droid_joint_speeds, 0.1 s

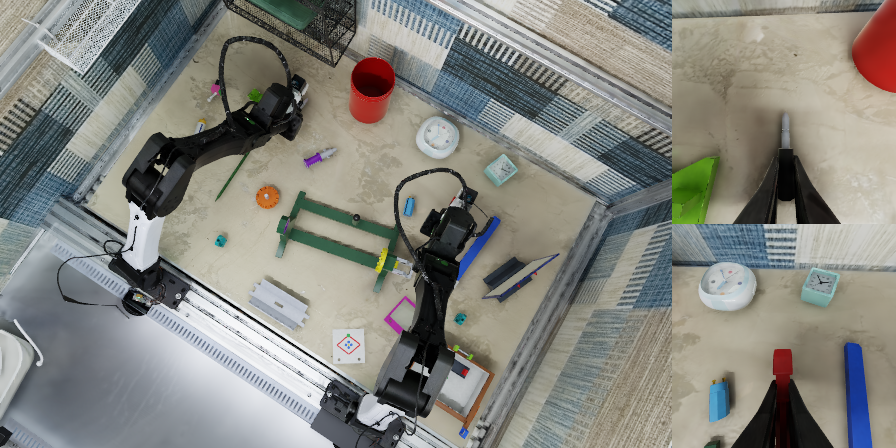R joints 8 112 69 -1 3 4, 508 -237 69, 71 6 -70, 7 -100 -2, 13. L joints -9 127 82 -7 -4 -5, 542 231 15, 62 -3 -78, -4 -100 0, 14. Camera 163 -126 1189, 16 9 -98, 53 -85 0

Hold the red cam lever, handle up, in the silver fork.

[-0.04, -0.20, 0.52, -1.29, -0.17, 0.40, 1.00, 0.00, 0.00, 0.00, 0.00, 0.00, 0.00, 1.00]
